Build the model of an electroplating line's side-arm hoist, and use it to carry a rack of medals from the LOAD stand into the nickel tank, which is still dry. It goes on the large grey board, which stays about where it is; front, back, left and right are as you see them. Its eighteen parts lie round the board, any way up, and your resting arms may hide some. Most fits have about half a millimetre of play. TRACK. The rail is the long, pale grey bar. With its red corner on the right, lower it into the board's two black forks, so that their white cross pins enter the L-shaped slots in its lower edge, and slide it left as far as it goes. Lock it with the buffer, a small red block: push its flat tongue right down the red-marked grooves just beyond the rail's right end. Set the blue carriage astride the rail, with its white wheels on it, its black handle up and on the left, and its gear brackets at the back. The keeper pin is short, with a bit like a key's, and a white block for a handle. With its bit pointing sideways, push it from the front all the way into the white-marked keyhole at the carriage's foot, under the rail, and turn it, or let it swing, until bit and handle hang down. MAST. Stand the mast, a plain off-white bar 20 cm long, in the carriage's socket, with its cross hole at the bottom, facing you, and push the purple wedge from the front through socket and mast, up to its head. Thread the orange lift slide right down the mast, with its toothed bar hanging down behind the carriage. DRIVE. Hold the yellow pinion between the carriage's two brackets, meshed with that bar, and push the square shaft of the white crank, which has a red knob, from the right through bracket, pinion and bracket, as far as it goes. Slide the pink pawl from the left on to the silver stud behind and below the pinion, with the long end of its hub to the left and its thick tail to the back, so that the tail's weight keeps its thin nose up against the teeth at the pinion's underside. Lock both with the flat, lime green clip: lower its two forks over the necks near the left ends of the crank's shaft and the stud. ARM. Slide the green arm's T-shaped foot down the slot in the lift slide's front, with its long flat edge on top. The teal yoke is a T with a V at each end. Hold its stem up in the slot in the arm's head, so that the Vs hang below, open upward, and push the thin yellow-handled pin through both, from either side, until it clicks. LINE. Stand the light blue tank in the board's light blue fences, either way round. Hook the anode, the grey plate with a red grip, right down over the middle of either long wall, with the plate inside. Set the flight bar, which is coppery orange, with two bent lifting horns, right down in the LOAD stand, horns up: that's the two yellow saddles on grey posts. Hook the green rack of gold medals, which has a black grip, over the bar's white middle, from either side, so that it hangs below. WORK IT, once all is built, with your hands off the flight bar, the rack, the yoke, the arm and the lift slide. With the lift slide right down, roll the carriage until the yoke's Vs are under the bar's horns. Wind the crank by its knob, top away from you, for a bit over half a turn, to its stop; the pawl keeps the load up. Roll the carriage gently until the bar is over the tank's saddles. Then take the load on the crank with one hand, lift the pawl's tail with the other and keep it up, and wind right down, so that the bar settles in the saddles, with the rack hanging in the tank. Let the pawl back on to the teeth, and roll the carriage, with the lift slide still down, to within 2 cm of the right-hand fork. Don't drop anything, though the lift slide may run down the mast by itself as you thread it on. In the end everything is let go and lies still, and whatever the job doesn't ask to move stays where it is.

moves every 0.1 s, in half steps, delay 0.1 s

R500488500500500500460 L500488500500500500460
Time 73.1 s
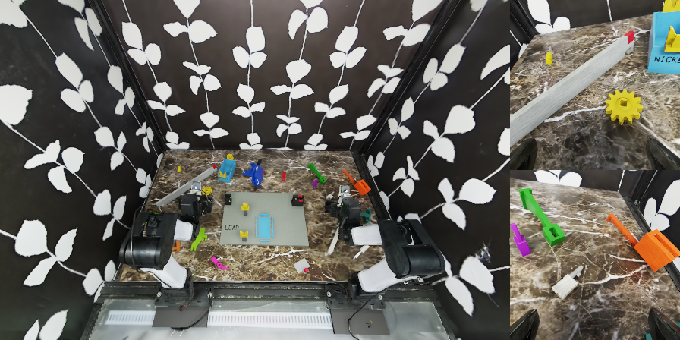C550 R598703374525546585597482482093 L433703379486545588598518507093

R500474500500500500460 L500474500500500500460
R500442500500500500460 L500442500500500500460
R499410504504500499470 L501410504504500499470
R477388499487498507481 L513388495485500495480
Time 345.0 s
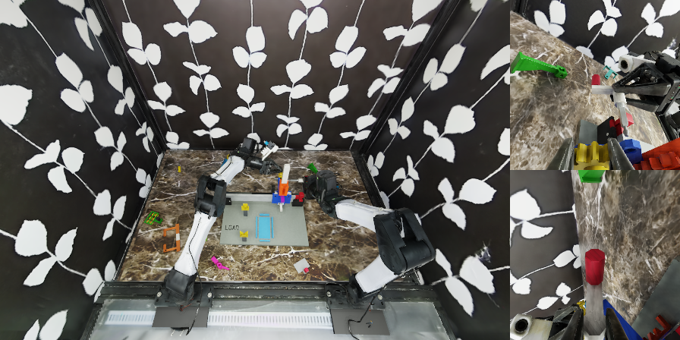C550 R556688391477550583498585448016 L531685402596522483499442418028

L503460477514502497490
L503460475512500497490
L505464474510500498490
L504468472508502498490
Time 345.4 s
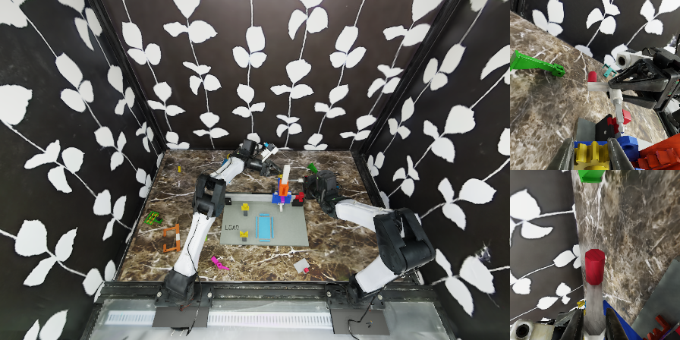C550 R556688391477550583498585448016 L531685399596523483499444417028

L505470476506500499490
L501468477508500498490
L501464477507500496490
L503468475505500497490
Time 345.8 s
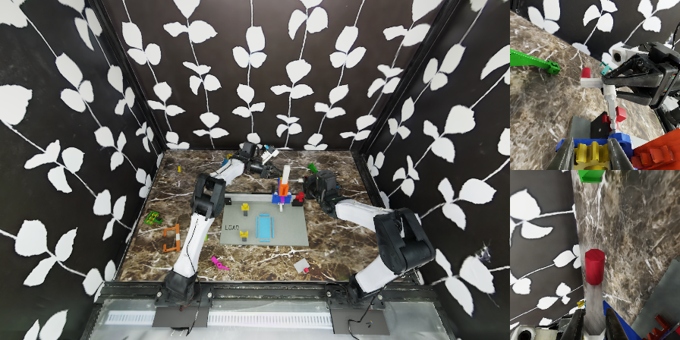C550 R556688391477550583498585448016 L531685396596523483498445417028

L504472472
L505474476
L506478478
L506478478
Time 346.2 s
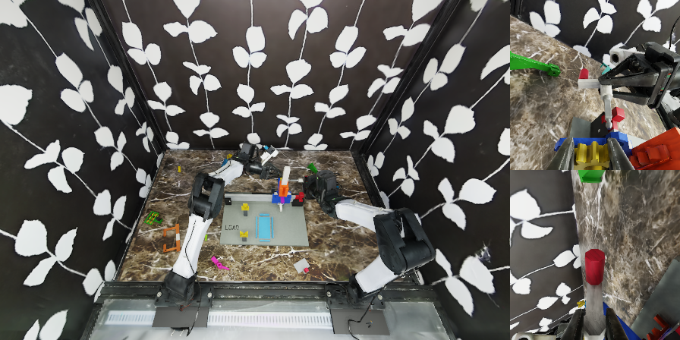C550 R556688391477550583498585448016 L531684396596523485499447415028

L506478478
L506478478
L506478478
L506478478
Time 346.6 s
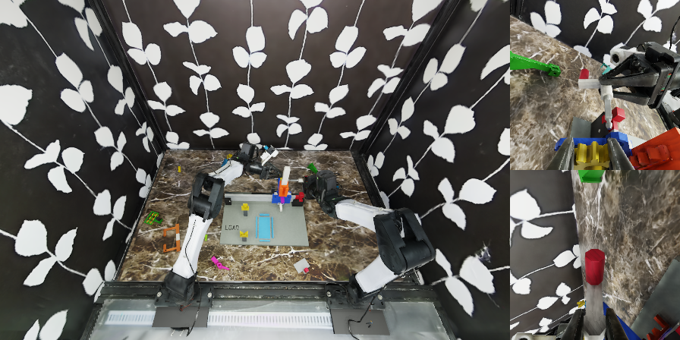C550 R556688391477550583498585448016 L531684396596523486500448415028

L506478480
L506480480497506497490
L506480480497508497490
L506480480497508497490
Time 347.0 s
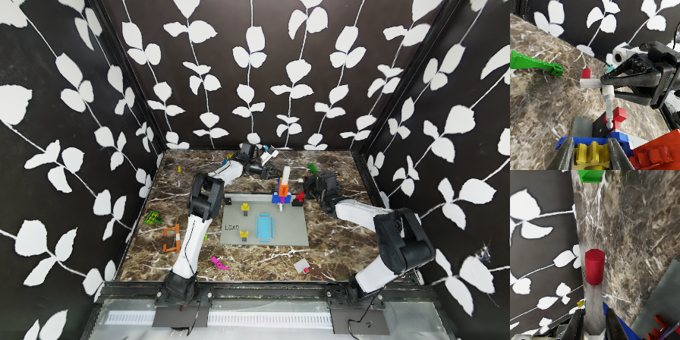C550 R556688391477550583498585448016 L531684396596525487502448414028

L506480482497508495490
L506480482497508495490
L506480482497508495490
L506480482497508495490
L506480482497508495490
L506480482497508495490
L504480483497508495490
L506480482497508495490
L506480482497508495490
L504480483497508495490
L504480483497508495490
L505478487499508494490
L507476492501508496490
L505474497503508495490
L506472501503510495490
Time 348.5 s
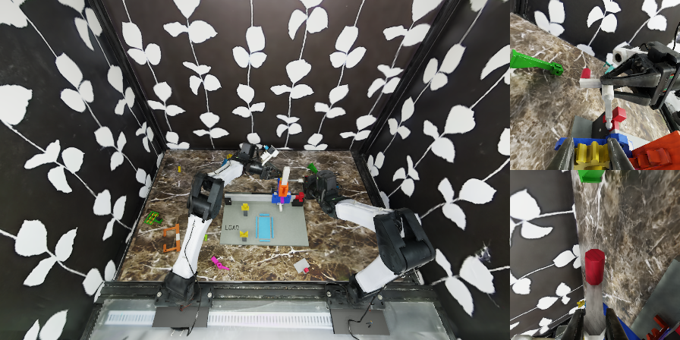C550 R556689391477550583498585448016 L531683395596525486501447415028

L503480516509504496490
L493492534516498499490
L488504541516496499490
L490502547516496497490
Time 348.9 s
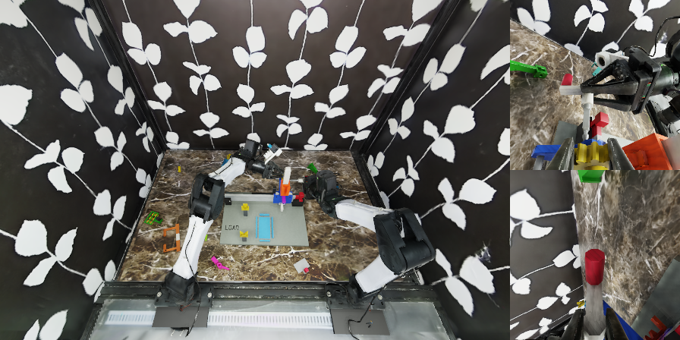C550 R556689391477551583498585448016 L533679391595524480497445417028

L488502548518496496490
L489502545519496494490
L488502539519496494490
L487504534519496494490
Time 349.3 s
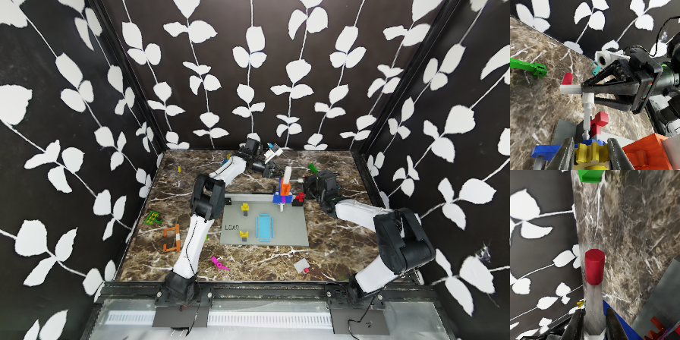C550 R556689391477551583498585448016 L534679392595525479497444417028

L488504529519494494490
L487506525519494494490
L486508519519494494490
L487508517518494496490
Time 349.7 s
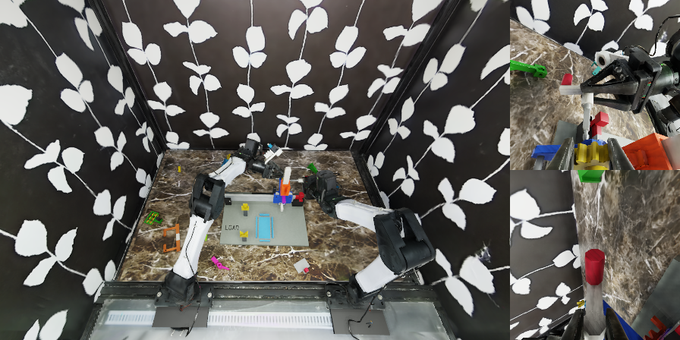C550 R556689391477551583498585448016 L533679391595524480496446416028

L488510513514496497490
L490512510510496498490
L491514506508496500490
L492516502506496501490
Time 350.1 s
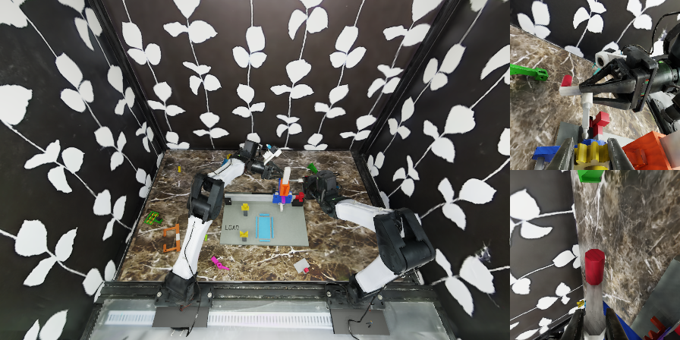C550 R556689391477551583498585448016 L533679391596523481496449414028

L493516504
L493516506
L493516508
L495518505
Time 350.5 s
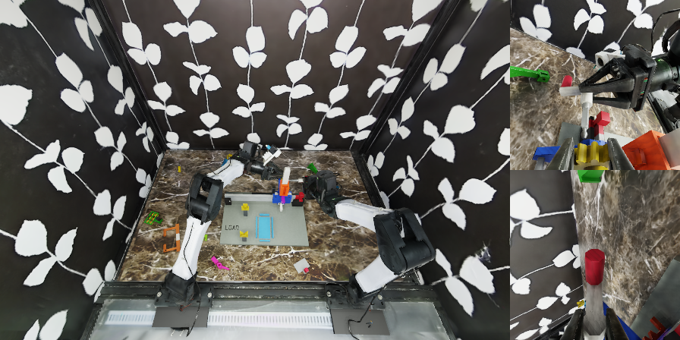C550 R556689391477551583498585448016 L532679390596523483496452412028

L495518505
L493516506
L495516505
L495516505
L495516505
L495516505
L497514505
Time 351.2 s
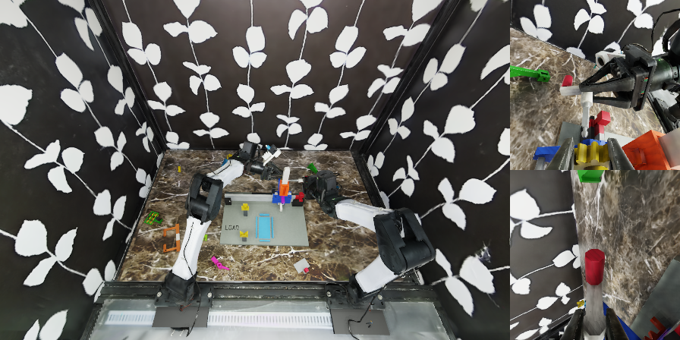C550 R556689391477551583498585448016 L532679390596523483496452412028

L497512505
L497512505
L499512504
L499510504
L499510504
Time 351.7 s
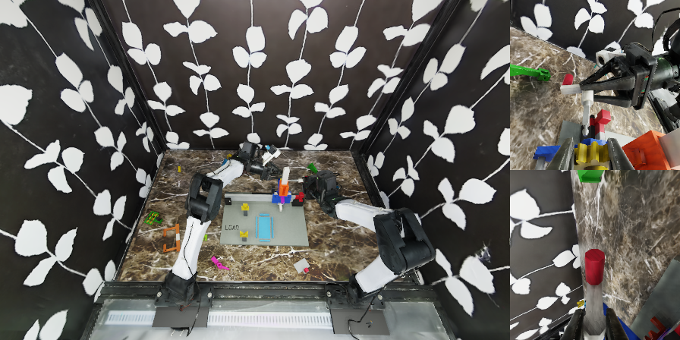C550 R556689391477551583498585448016 L532679390596523483496452412028

L499510504
L501510504
L501510504
L501508504
L501508504
L500506502
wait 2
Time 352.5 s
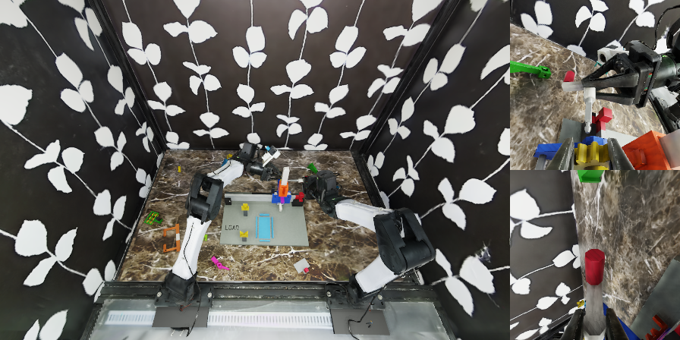C550 R556689391477551583498585448016 L532681391596524483497451413028

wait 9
L500496502
L500496502
hold
R500498498
R499498496504500499490 L500496502
R498496492508500500490 L500496502
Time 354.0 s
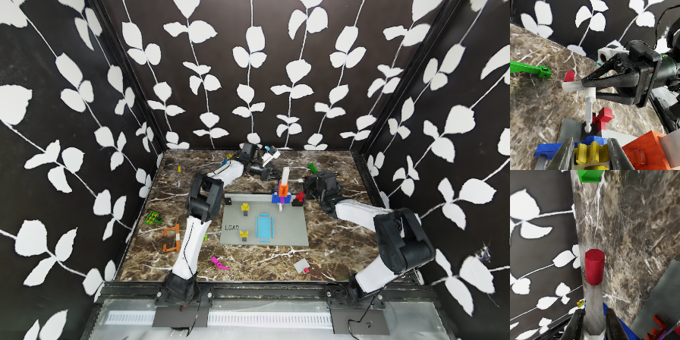C550 R556689391477551583498585447016 L532681391596524483497451413028

R496490491514500499490
R492478500515500501490
R490466510516502501490
R495462515516502501490
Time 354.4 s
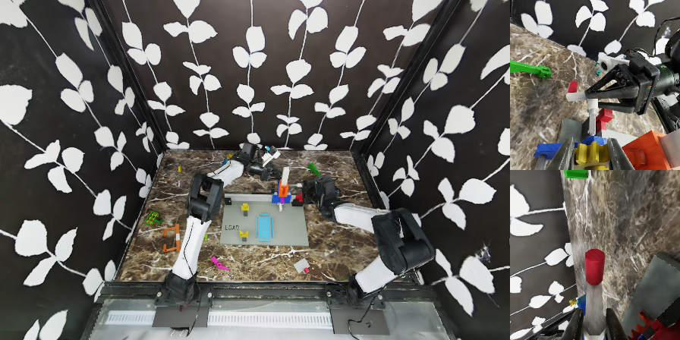C550 R554693388476552582500584446016 L532681391596524483497451413028

R499464515515504501490
R503468514513504501490
R503470514511504502490
R503470512511504502490
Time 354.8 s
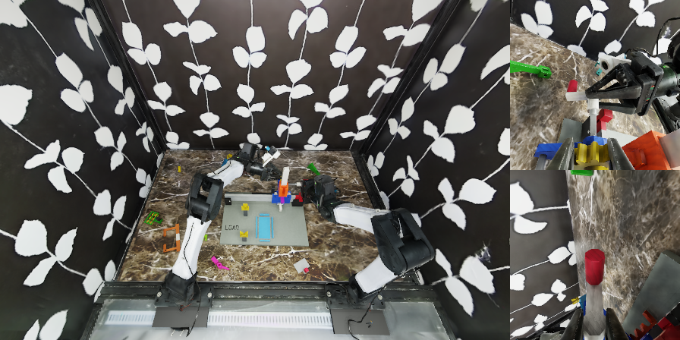C550 R554692388476550583500585448016 L532681391596524483497451413028

R503470512511504502490
R503472512511502502490
R502476508509502502490
R499480506506500501490
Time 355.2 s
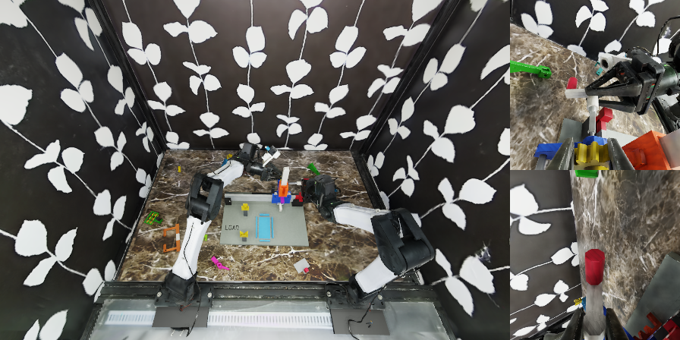C550 R554690389476548584499587450016 L532681391596524483497451413028

R501484504
R501488504
R500490502
R500494502
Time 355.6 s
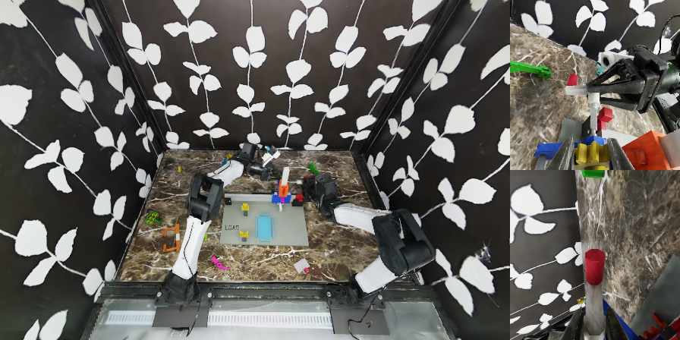C550 R554689389476547585499588452016 L532681391596524483497451413028

R500496502
hold
hold
hold
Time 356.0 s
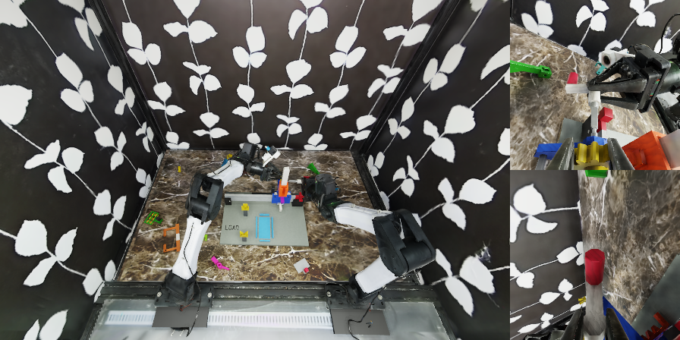C550 R554688390476546586499588452016 L532681391596524483497451413028

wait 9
R496502499
R494502499
R492502500
R490502500
R489504498
R489506498
R491510498
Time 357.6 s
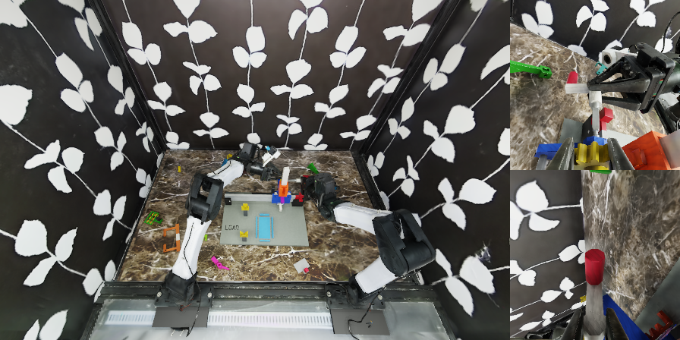C550 R553687390476545586499588453016 L532681391596524483497451413028

R490510500
R488508501
R486508501
R486510501
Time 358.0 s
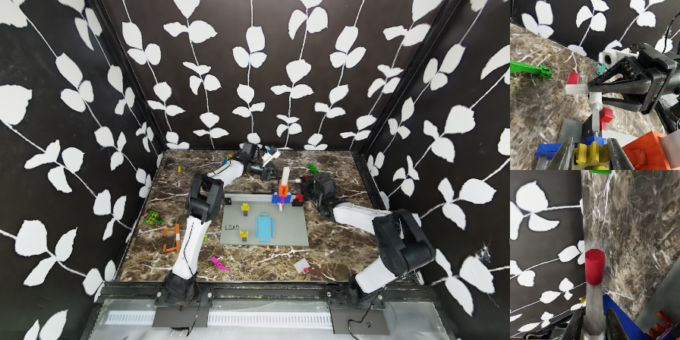C550 R552687390477546586500588453016 L532681391596524483497451413028

R488510501
R488508501
R488510501
R488510501
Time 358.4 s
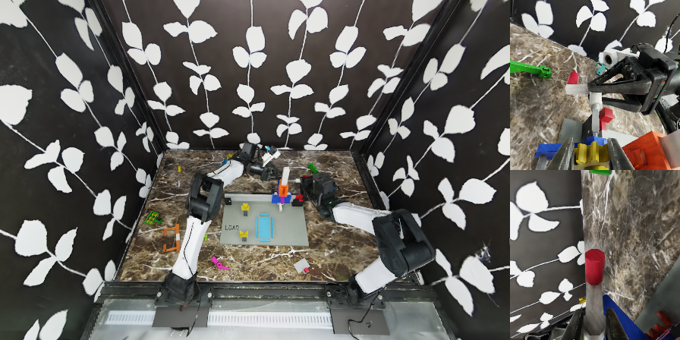C550 R552687390478546586500588453016 L532681391596524483497451413028

R490508500
R494508501
R500506502
R502504502
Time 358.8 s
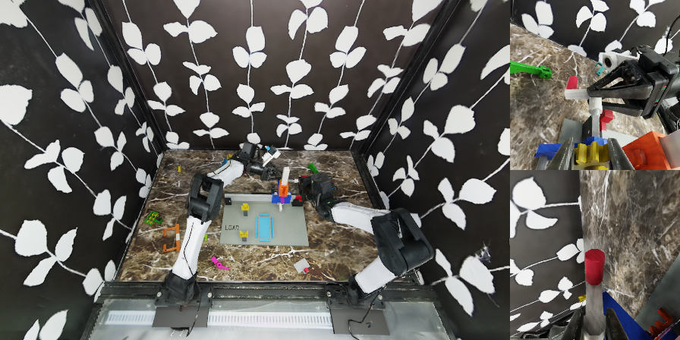C550 R550687390476546585500588452016 L532681391596524483497451413028

R502504502
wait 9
R495502497
R489502498
R485502499
R479502498
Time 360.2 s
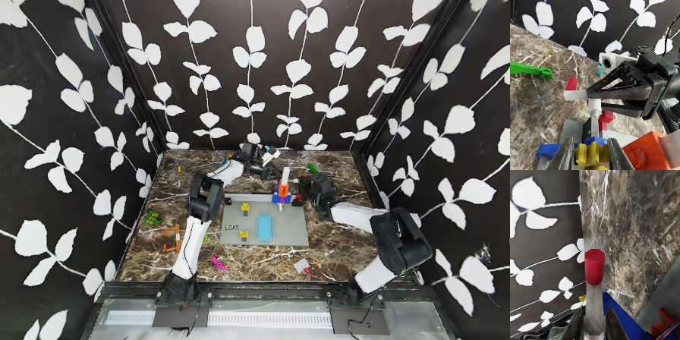C550 R550688390476546586499588453016 L532681391596524484497452413028

R475502499
R479500498
R484502499
R479502498
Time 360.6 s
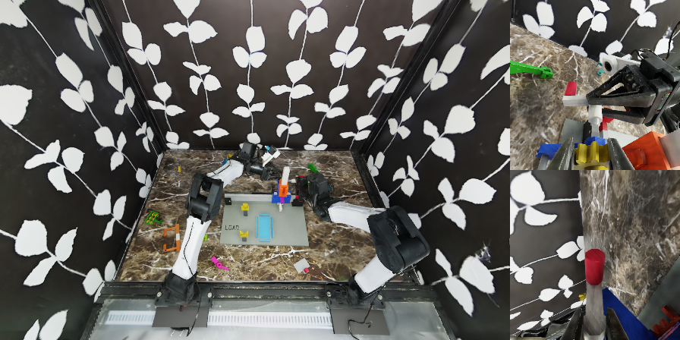C550 R547688390476545586499588453016 L532681391596524484498452413028

R473502500498502500490
R471502498 L505500495
R475500497 L507498492
R474500495 L507498492
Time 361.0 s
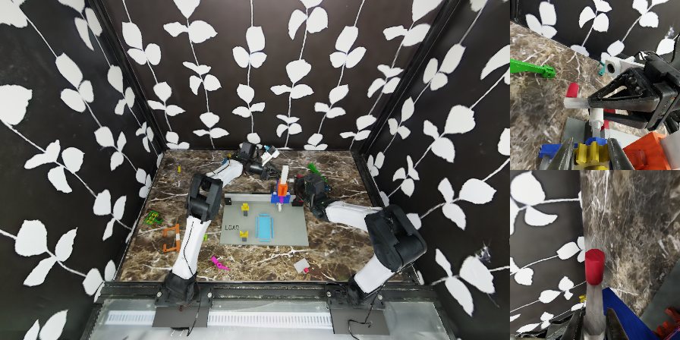C550 R544688391477545586499588453016 L531681392596524485498451413028

R485502497 L503500497
R490502500
R487500499498500500490
R483498498498496500490
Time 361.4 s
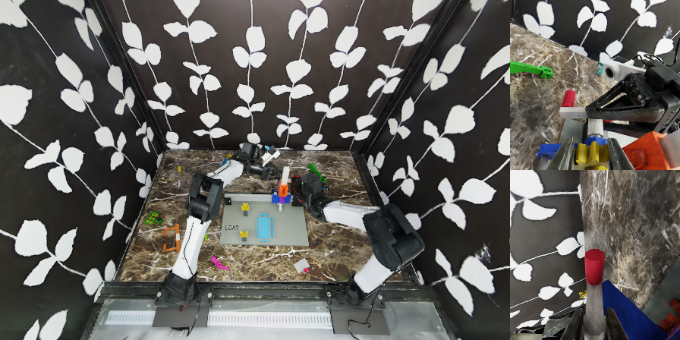C550 R542688390476545586498588453016 L532681391596524484498451413028

R487498497
R489498496
R491498496
R491498496
R491498496
R491498498
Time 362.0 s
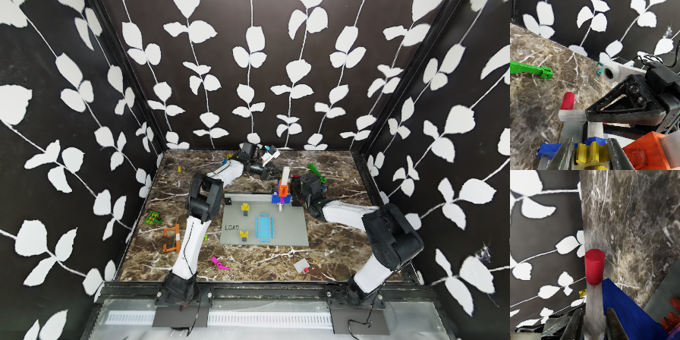C550 R541688390476545586498588453016 L532681391596524484498451413028

R493498497
R495498497
R495498497
R495498497
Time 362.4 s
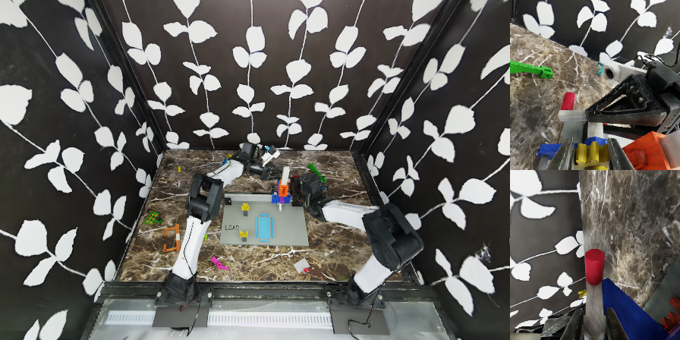C550 R541688390476546586499588452016 L532681391596524484498451413028

R495498497
R495498497
R495498497
R495498497
R496498499
R496498499
R496498499
R496498499
R500500498 L500500500
R506502499500502500490 L498498500
R504502499500502500524 L498498500500500500524
R504502499500502500524 L498498502500500500524
R506502499500502498519 L498500502500500500521
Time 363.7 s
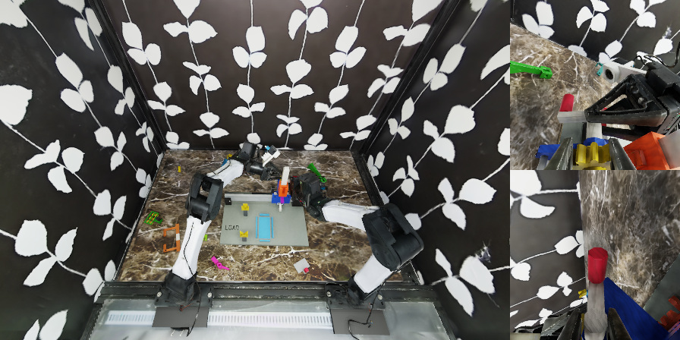C550 R540688390474546585499588452029 L532680390596523482496451413040

R522502508500508498500 L488512513499494504500
R531502510502510498500 L481520518497490507500
R526502509502510498500 L481522518497490507500
R522502508502508498500 L483522516497490507500
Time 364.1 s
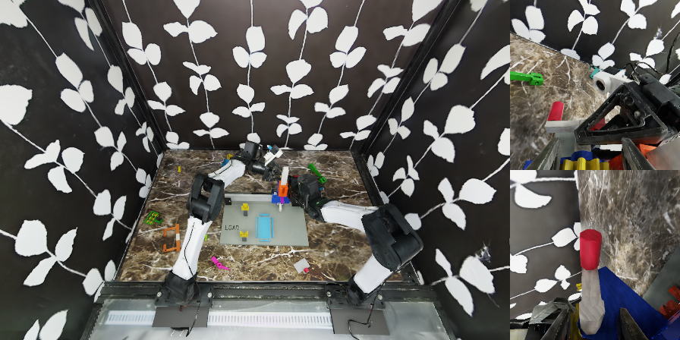C550 R538688389472546584500588452038 L534678389596521480492452413051

R522496497502508498500 L479520515497492507500
R517494486 L473516516497492507500
R515488474 L467510515499492506500
R515488466 L462506512501494506500
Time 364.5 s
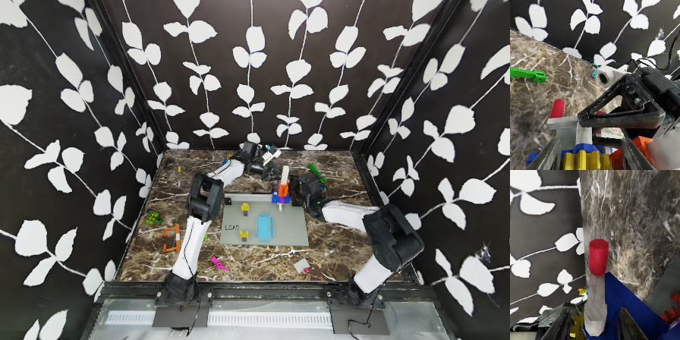C550 R540687389475545585499588453038 L532679390596522481494451413051

R512496471 L471504508501496504500
R511504473 L473498506
R509510474493500497500 L475494505
R508510472493500497500 L477490505
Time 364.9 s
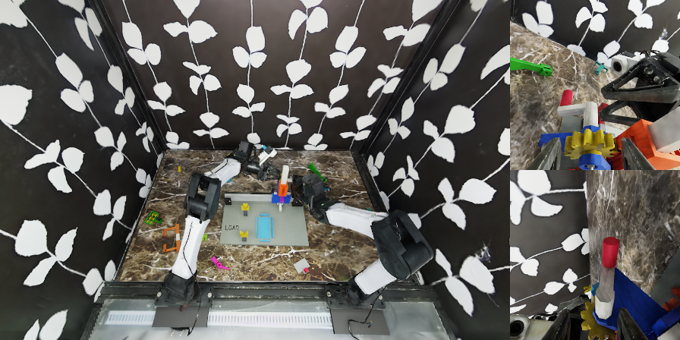C550 R542683387476544587498589454038 L528680391596523483497449414051

R509506474 L475486505
R507506474 L475482507506500499500
R505508474 L477482505506500499500
R505510474 L478482505
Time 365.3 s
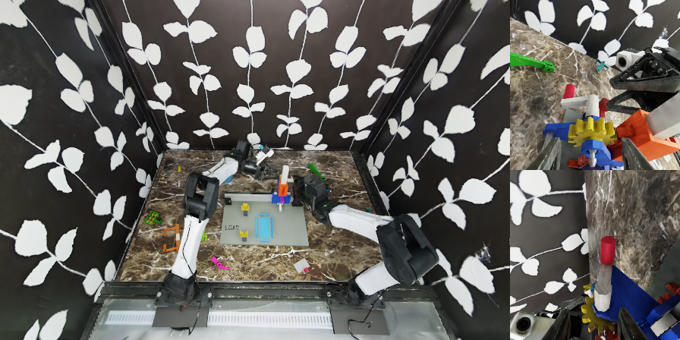C550 R543682385476544586498589454038 L525680392596524483497449414051

R503512477 L484484503
R500512482 L490484502
R499514484 L492484502
R499514486 L495486503
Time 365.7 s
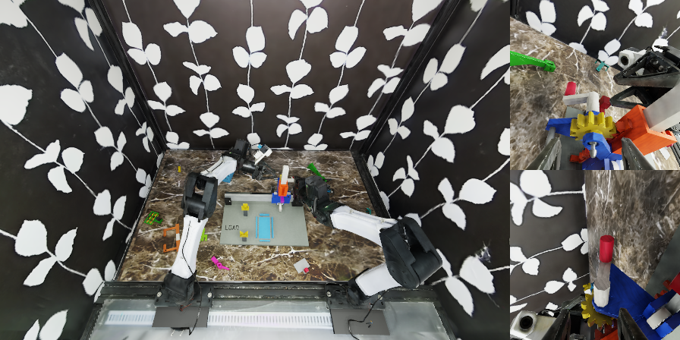C550 R543682383476545586498589454038 L523680392596524483497449414051

R499514488 L495484503
R499514488 L495484503
R500510490 L495488503
R501506494 L497490503
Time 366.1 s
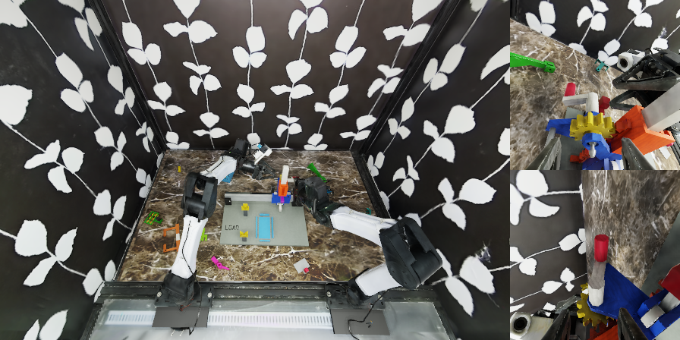C550 R543683382476546586498588452038 L523679392596524483497450414051

L498490500
L500492500
L500494498
L500494498
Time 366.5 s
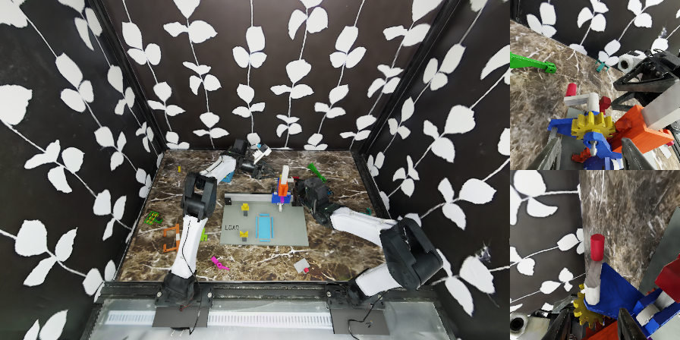C550 R543683382476546585499588452038 L522679393596524483497451413051

L500494498
L500494500
L500494500
L500496500
L500496500
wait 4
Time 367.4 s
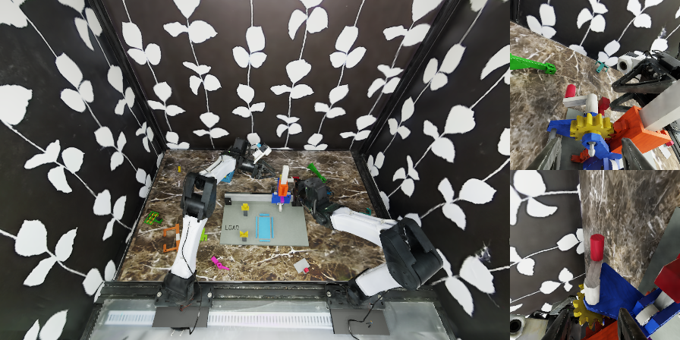C550 R543683382476546585499588452038 L522678393596524483497451413051

hold
L488500503500500502492
L479498507500500502492
L450494513500500502495
L426498516
L398504520498500502500
